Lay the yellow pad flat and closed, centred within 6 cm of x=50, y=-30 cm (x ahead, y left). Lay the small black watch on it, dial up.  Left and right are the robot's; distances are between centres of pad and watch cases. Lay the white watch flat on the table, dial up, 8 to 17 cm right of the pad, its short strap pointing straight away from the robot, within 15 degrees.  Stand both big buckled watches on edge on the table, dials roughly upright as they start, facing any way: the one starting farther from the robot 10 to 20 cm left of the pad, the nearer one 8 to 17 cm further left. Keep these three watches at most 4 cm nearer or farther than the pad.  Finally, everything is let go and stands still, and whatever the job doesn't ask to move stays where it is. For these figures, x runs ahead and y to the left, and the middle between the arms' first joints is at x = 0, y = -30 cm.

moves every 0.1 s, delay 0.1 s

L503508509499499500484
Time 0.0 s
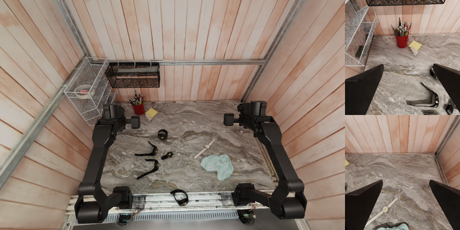C551 R587652370496563578600503503085 L437655367498565576600501501086

L507516518498499500484
L511527531496498501465
L514534540495497501475
L517539545495497501460
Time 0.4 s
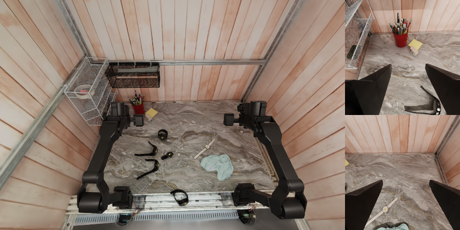C551 R587652370496563578600503503085 L441666378496569572600503503037

L517539546495497500471
L517539547495497500481
L517539547495497501494
L517539547494497501500
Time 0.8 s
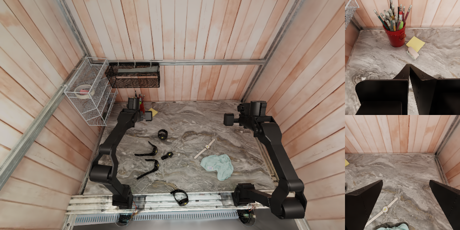C551 R587652370496563578600503503085 L447680394493574567600504507000

L517539547494497501500
L517538547495497501500
L517539546495497501500
L516537544495497500500
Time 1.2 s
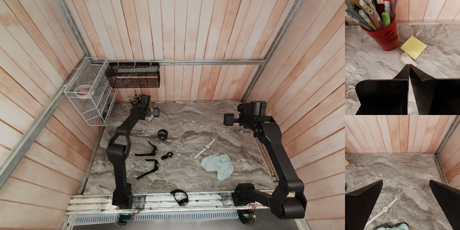C551 R587652370496563578600503503085 L455699415488580559599507510000

L515536543495497500500
L513527533496498500500
L509518523497498500500
L504509511
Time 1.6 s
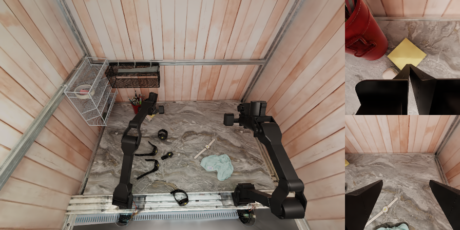C551 R587652370496563578600503503085 L460712428486583554599508513000

L501502504
hold
hold
hold
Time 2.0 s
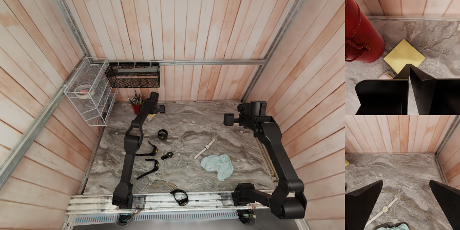C551 R587652370496563578600503503085 L461712429486583553599508514000

hold
L500509506
L500519511
L500523510501500500500
L500520507
L503515503500502500500
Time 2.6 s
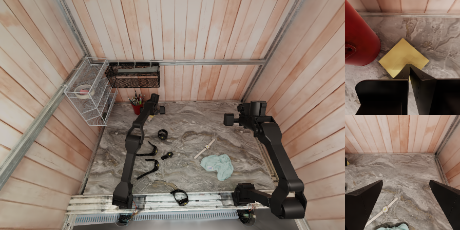C551 R587652370496563578600503503085 L461720433486583554599508514000

L505512499500503500500
L514507494499508500500
L522505491499512499500
L527505489498515499500
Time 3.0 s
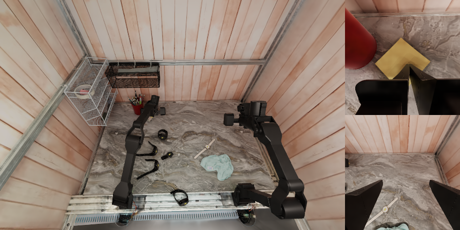C551 R587652370496563578600503503085 L464721432490582556600508506000

L527505489498515499500
L527505489498515500500
L527506488498515500500
L527505488498515499500
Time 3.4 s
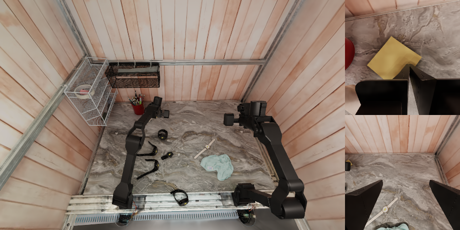C551 R587652370496563578600503503085 L474721428502583556599507486000

L525505488498515499500
L519497491499512499533
L516492492499509500533
L503486496499512500540
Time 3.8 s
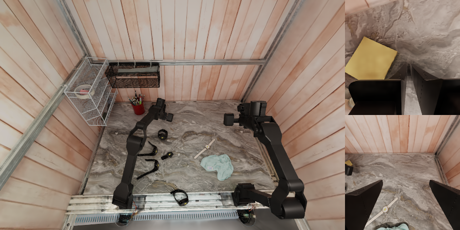C551 R587652370496563578600503503085 L483722424513584552595504468028

L493482498499517500539
L485482499498522500540
L485484498498525500526
L491492498499516500507
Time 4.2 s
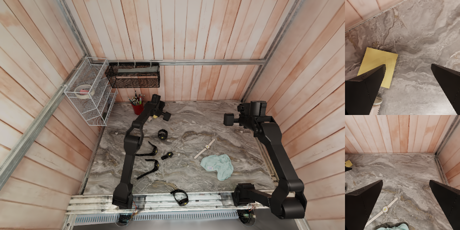C551 R587652370496563578600503503085 L479714424528585544582503443084

L498498499500505500500
L502502500
hold
hold
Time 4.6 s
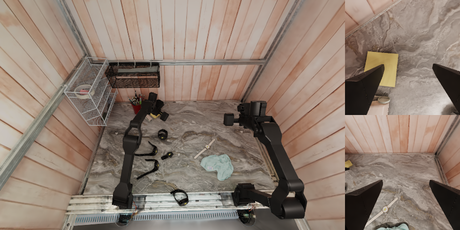C551 R587652370496563578600503503085 L478714424530585543580503440084

hold
hold
hold
L490501503500486499460
L482501507500472498460
